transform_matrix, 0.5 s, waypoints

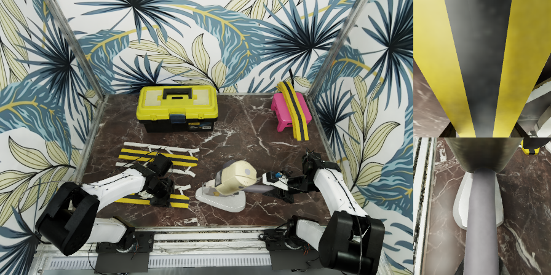R 151 -209 107, 9 76 -65, 99 -11 1, 25. L 153 153 14, -4 -31 -95, 99 -15 0, 50. Camera -140 24 891, 56 -2 -83, -2 -100 1
right matrix: 0.064 0.994 0.089 0.151 0.645 -0.109 0.757 -0.209 0.762 0.009 -0.648 0.107; gripper: 0.025
left matrix: 0.140 0.989 -0.043 0.153 0.941 -0.147 -0.305 0.153 -0.308 0.002 -0.951 0.014; gripper: 0.050

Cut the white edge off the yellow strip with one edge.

right gripper: 0.000
left matrix: 0.157 0.986 -0.050 0.152 0.938 -0.165 -0.304 0.153 -0.308 0.001 -0.951 0.032; gripper: 0.042
